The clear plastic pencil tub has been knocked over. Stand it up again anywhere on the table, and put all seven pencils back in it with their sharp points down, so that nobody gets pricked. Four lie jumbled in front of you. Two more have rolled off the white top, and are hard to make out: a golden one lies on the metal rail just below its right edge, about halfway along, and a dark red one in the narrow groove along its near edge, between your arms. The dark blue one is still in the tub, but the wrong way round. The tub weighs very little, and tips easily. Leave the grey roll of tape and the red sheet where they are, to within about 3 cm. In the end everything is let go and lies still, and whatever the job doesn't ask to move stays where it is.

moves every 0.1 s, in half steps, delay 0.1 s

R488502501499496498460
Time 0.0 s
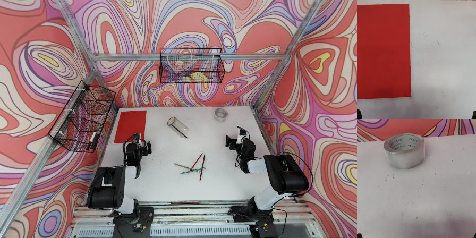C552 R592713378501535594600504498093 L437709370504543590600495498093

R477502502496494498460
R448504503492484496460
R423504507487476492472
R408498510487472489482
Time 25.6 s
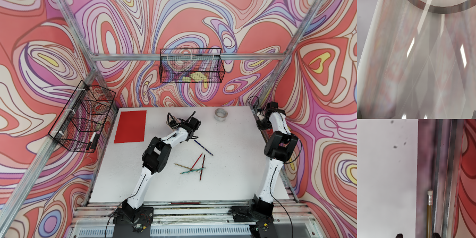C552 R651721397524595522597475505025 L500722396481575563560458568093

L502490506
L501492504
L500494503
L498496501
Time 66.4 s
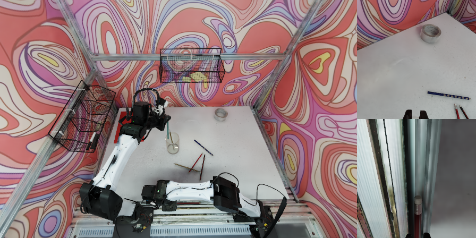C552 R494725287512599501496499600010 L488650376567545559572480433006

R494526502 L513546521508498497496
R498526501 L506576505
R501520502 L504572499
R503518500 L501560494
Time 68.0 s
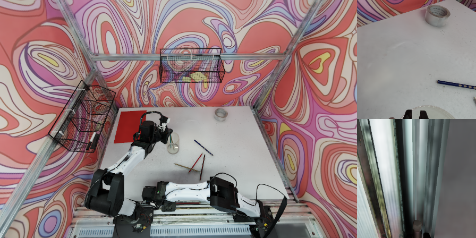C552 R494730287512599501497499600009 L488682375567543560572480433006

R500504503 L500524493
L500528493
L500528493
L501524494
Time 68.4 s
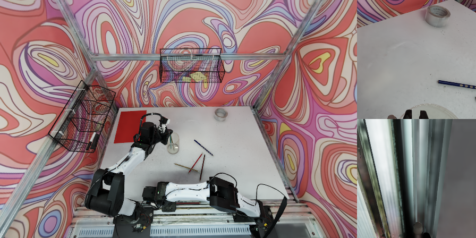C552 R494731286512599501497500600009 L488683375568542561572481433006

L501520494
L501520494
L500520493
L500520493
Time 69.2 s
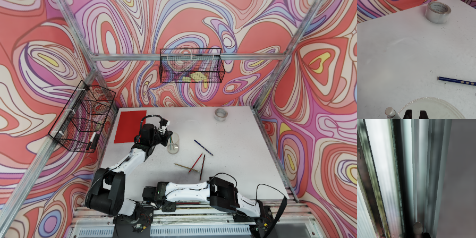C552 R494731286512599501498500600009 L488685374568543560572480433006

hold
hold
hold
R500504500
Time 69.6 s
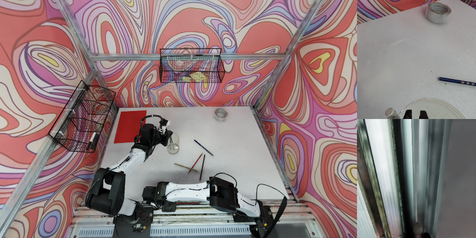C552 R494731286512599501498500600009 L488685374567542561572481433006

R500506500
R501508502
R503508500
R503510500
R503510500
R503510500
R503508500
R503508500
R503508500
R503508500
R503508500
R503508500
R503510500
R503508500
R503508500
R503508500
R503508500500500500491 L500500500500500500514
R502508499500500500491 L500500500500500500511
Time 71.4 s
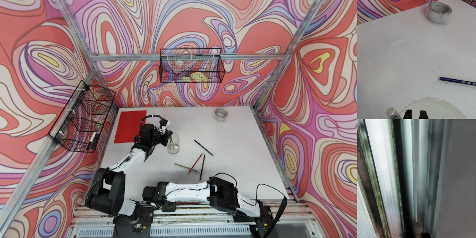C552 R494731287512599502497499600006 L488685374567543561572481433008

R502508496499500498495 L500500500500500500508
R502508496499500498495
R503508498499500498495
R502508499
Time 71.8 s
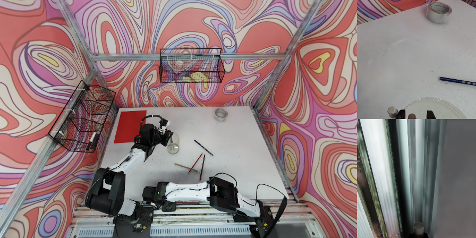C552 R494731287512599502498498600006 L488685374567543561572481433017

R502506499 L499494498
R503502498 L499486498
R500492497 L495470494
R500484497 L491452487
R499472498 L476430473
R499460498 L463408463506502498500
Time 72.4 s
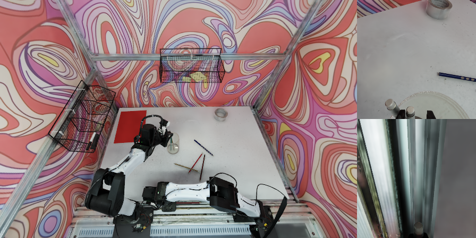C552 R494731287512599502498498600006 L487685372567546559572480434017

R498462497 L468418469508502497500
R500454500498502504495 L465436459506504498500
R504448505498504504495 L463454445501506502500
R504446505498504504495 L462462444498506501500
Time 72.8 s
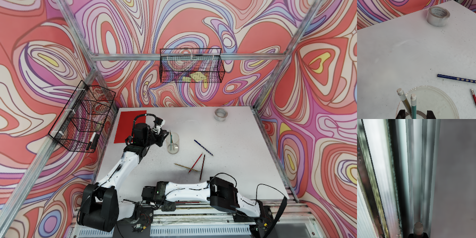C552 R494729287512599502498498600006 L480675367566543562573482434017

R513426521499510513495 L465468429498510504500
R518406539501514522495 L472482417496516508500
R525392558504520529495 L479496417494518512500
R524386577507524537495 L487504418494520512500
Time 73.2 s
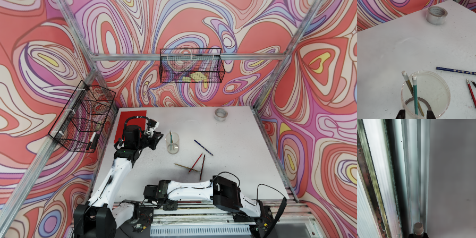C552 R498724291510600502502497600006 L474669359566544561572486432017

R516398570507522537495 L497510428492520513500
R515408558506520535495 L499512431492520513500
R513414555506518535495 L499508431492518513500
R514416554506518535495 L499502434494518512500
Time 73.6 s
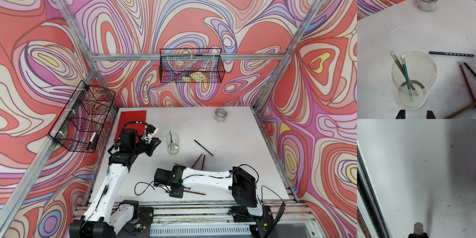C552 R503715302497600507515494599006 L473672350567551554568489427017

R516410560508520539495 L499496434497518512500
R513406562508520541495 L499494434497518512500
R510408557508518539495 L501490437497518512500
R508406559509516540495 L504488438498518514500
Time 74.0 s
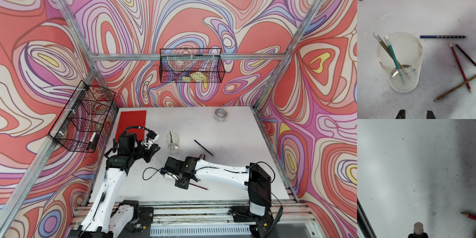C552 R508707312485598512527492596006 L473674342566557548563492423017

R507406557508516541495 L506488436498518514500
R508410551508514539495 L508490440499518513500
R503404555509514540495 L510494439499518516500
R499400553509514543495 L512498439499516518500
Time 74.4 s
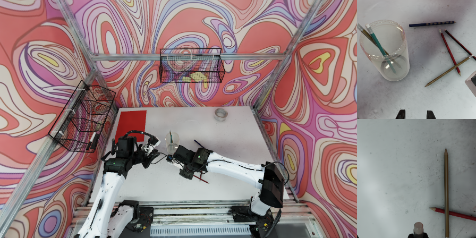C552 R511699322475595520539491592006 L474675334566563542557495418017

R497404547509512543495 L513496443499514518500
R495398548509512543495 L514500445500514520500
R491394549512512543495 L516502447500512520500
R487394544511512542495 L516504451499510518500
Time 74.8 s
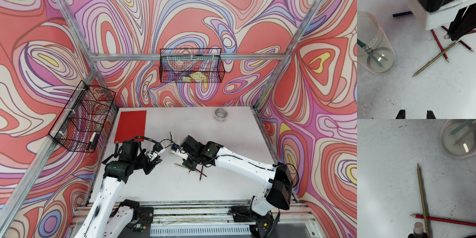C552 R512692331465590527548493587006 L478677326563569534548499413017

R483382547513514545495 L517508453498508521500
R478368551515514548495 L519512454496506522500
R475362550517514550495 L518514457495504521500
R473356552519514550495 L518516460495502521500
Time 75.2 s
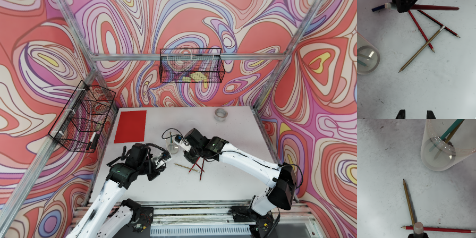C552 R512685339458584534557495582006 L484680318559576528538504408017

R474356549518514549495 L517518463494500522500
R475360543519512546495 L518518464494500522500
R478378531514508539495 L506512478495494516500
R480392524513506535495 L505508486496492515500
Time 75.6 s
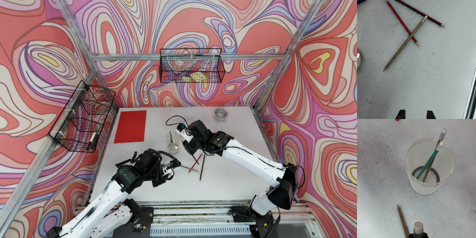C552 R509674347451576543565499576006 L490684311552583522530507405017

R484402522512506533495 L505502489498492511500
R484404522512506531495 L508498487500494510500
R484408522511504529495 L508494487499496508500
R484410519513504528495 L504492492499494506500
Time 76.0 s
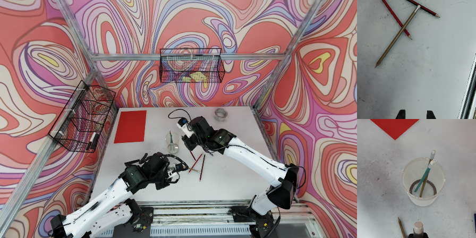C552 R508669349448571547568502573006 L492687309546587521529508405017

R486422518512502523495 L501488494498494504500
R488430514511502522495 L501488494500494503500
R488428514511502522495 L502488493500496503500
R488426514511502522495 L504488492500496503500
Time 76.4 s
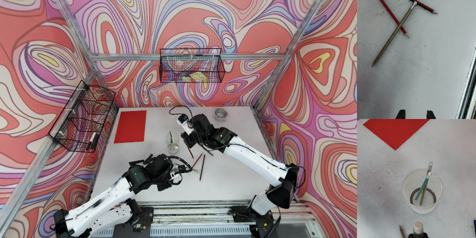C552 R506666351446569549570504572006 L493688308543588520528509404017

R489424515511502522495 L504488492500496503500
R491428514513500521495 L502486496
R493434510511500519495 L499484498
R493438508510500517495 L496482501499494498500
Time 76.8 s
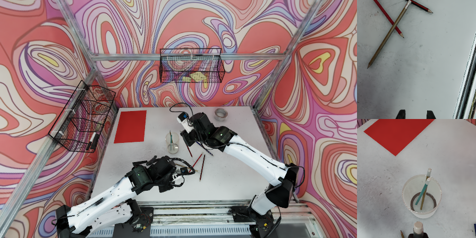C552 R506664352445567550571505571006 L494689307541589520527509404017

R494440505510498517495 L497482500
R494440505510498517495 L496482498
R494440505509498516495 L496482498
R494444502509498516495 L496486498
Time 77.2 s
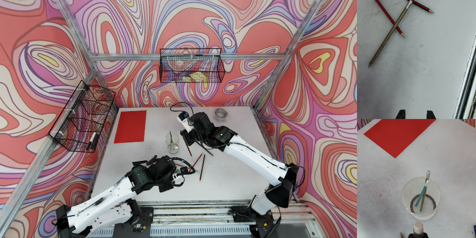C552 R505663353444565551571505570006 L494688307542589520528508404017

R496456498508498511495 L496492498
R498476494503498508495 L496496498
R501484492 L497496500
R502488493 L500496500
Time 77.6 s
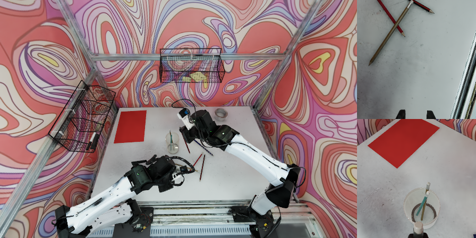C552 R504658354441561553571507570006 L493687307541589520529508405017

R504492495
R502496496
R502502499
R500504500
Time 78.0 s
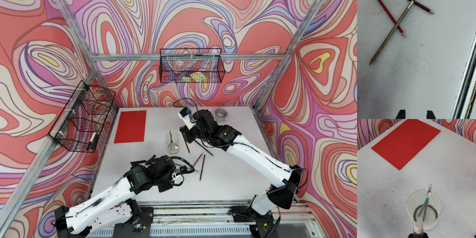C552 R505657354440560553570507571006 L493687307541589520529508405017

R500506500
R500506500
R500504500
R500506500
R500506500
R500504500
R500504500
R496498508503500500495
R491490514505500504495
R480476530514500512495
R467462546520500520495
R454456563528500529495
R444460576531498532495
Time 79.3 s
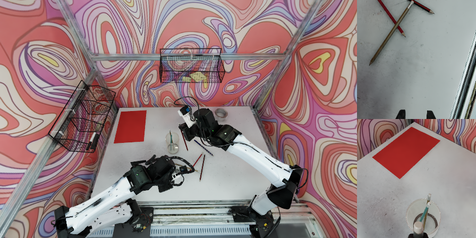C552 R502652358436551558570508571006 L493687307541589520529508405017

R439474576530498530495
R440488574526498526495
R446508562517498517495
R453518554513498511495
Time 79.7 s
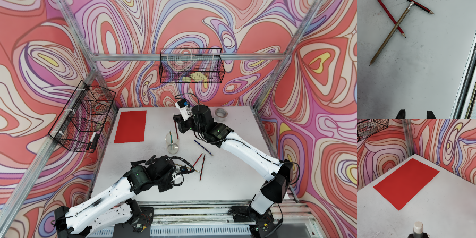C552 R493649369431535563569509572006 L494687307542589520529508405017

R465530540509498506495
R474534532508498504495
R486550518506498505495
R493580508
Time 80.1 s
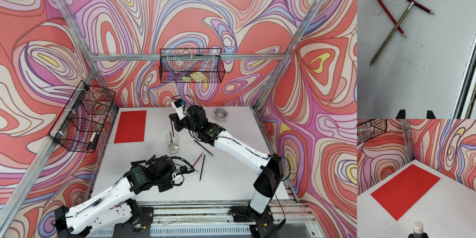C552 R489653373429531564569509572006 L494687307542589520529508405017

R496576505
R501566502
R501552502509500506495
R504558499508500504495
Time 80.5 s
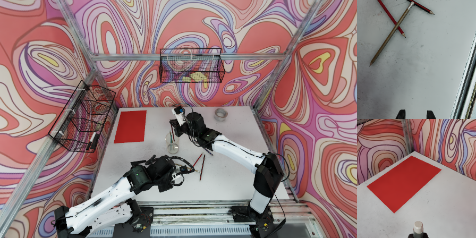C552 R490667373430534563569509572006 L494687307542589520529508405017

R506562495507500502495
R504544499509500506495
R503536500509500506495
R503528500508500504495
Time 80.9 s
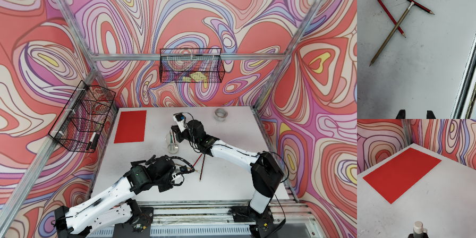C552 R492678371430534563569509572006 L494687307542589520529508405017

R501526502508500504495
R501530502505500504495
R501534502
R501534502
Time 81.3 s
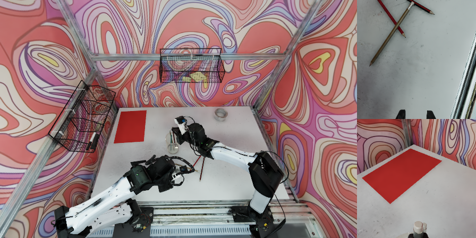C552 R492680371429531563568509572006 L494687307542589520529508405017

R500534503
R500536503
R500540503
R501544502
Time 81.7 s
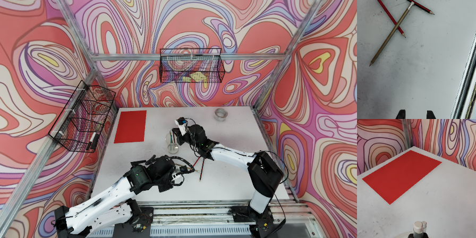C552 R492681370429529564568509572006 L494687307542589520529508405017

R501544502
R500538503
R500532503
R500530503
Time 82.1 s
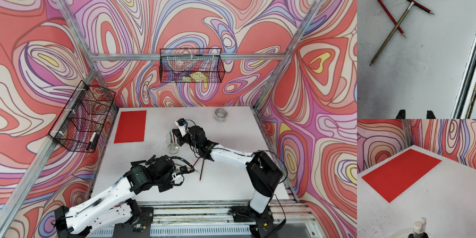C552 R492683370429529564568509572006 L494687307542589520529508405017

R500530503
R500530503
R501528502
R501520502
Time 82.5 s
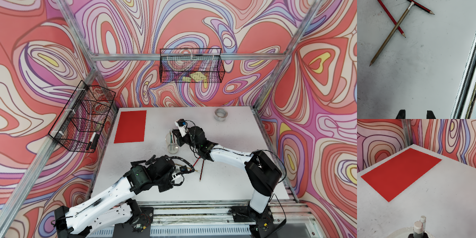C552 R492686370429530563568509572006 L494687307542589520529508405017

R501506502
hold
hold
hold
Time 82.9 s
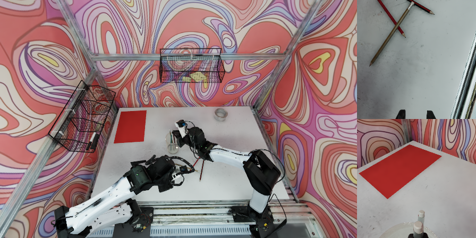C552 R492686371429531564569509572006 L494687307542589520529508405017

hold
hold
R500500500502500499514 L500500500500500500510
R500500500502500499510 L500500500500500500510
R500500500500500500507 L500500500500500500506
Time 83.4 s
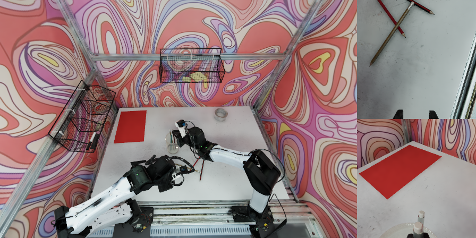C552 R492686371429530564568508572017 L494687307542589520529508405026

hold
hold
hold
hold
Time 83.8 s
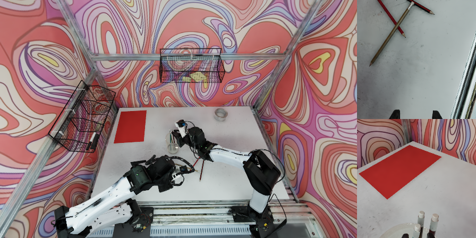C552 R492686371429530564568508572016 L494687307542589520529508405026

R502492499
R502484499
R507468492
R512450489
R528430474
R545410463
R540418466
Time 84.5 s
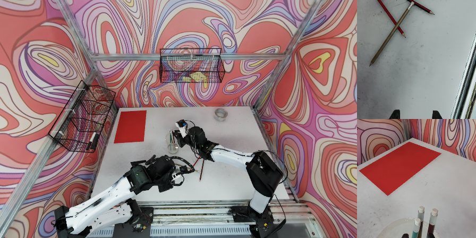C552 R495681368429531563569508572016 L494687307542589520529508405026

R552442460500500500500 L502502503500502503500
R559472455492502496500 L506506505499502506500
R559492455490502493500 L509506506499504506500
R566486462484506492500 L522514514498510511500
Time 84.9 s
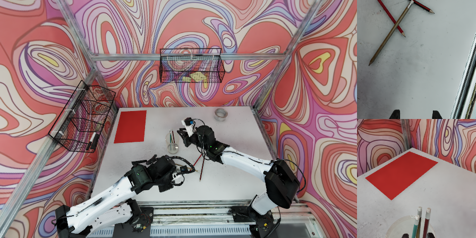C552 R503674363430531565570509571016 L494688307540590519529507404026

R573482471478512494500 L533516521499516516500
R581494486469520491500 L551526532498524524500
R584506496460524489500 L561532540498528528500
R581516503455528489500 L566536543498532531500
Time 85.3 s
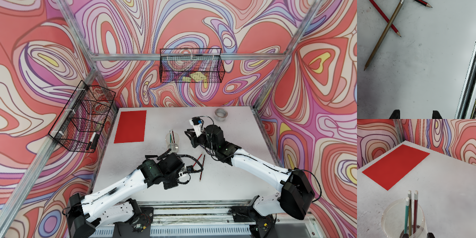C552 R514672361436540566575513565016 L500694311529595512519507402026

R580510508453530490500 L565540542498534531500
R559502499465522493500 L540524528500526520500
R559502496467524492500 L536526526498526524500
R565508497463526490500 L540530528496528528500
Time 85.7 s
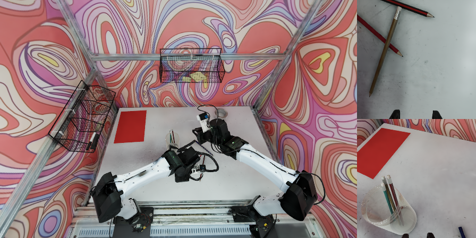C552 R524674362446554564583520553016 L509700316518598507505507400026

R553502498470522492500 L534526522496524525500
R560504504467524492500 L529540519494524532500
R563518501462524488500 L526542518493528535500
R552520500467520489500 L523530518494522529500
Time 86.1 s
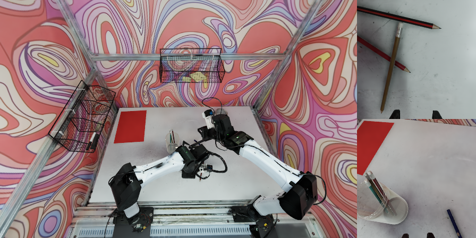C552 R532673364455565562589524540016 L519705321507600505492506400026

R552518497466520490500 L520540517492522530500
R550518491467520492500 L510536510492522533500
R551512495469520491500 L517534513492522533500
R539508492475514493500 L502530503490518527500
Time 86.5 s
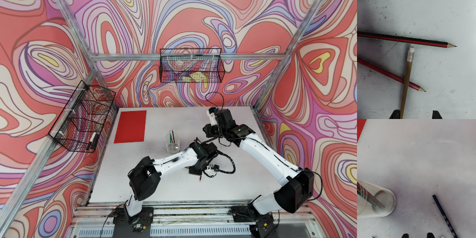C552 R539675365464574556593525527016 L527711326498600505482504402026

R531508488478512494500 L492528499490514527500
R526506488479510495500 L489522498492512526500
R527504490482512496500 L494522502492512523500
R526502491485510496500 L492524499490512524500
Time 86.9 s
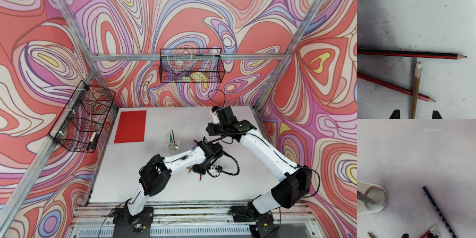C552 R543676365469580552595524520016 L530714328492600504476502403026

R522502489485508496500 L486524495490510524500
R516498491488506497500 L485518493491508521500
R517498493488508497500 L484518492491508519500
R517498493488508497500 L485518493491508519500
